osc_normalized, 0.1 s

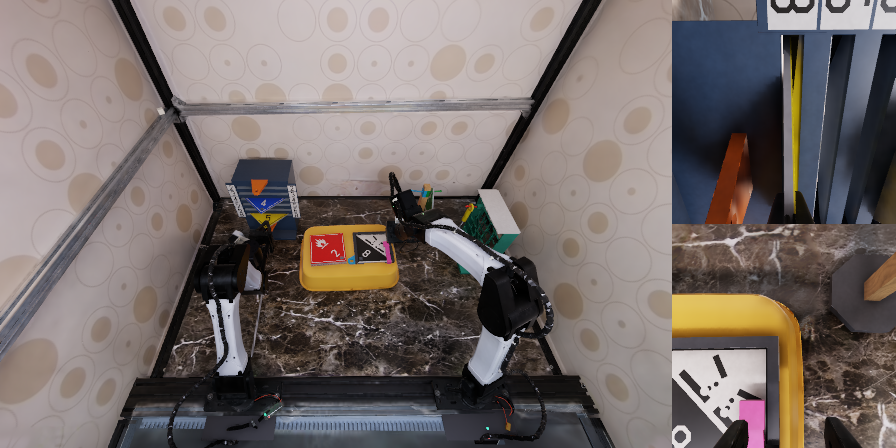R 437 -146 149, 54 3 -84, 2 -100 -2, 42. L 522 308 100, 100 -3 0, 0 0 100, 5. Camera -123 54 879, 64 0 -77, -1 -100 -1

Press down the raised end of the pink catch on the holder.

[0.006, 0.027, -0.002, 0.002, 0.042, 0.009, 0.07, 0.000, 0.000, 0.000, 0.000, 0.000, 0.000, 1.00]
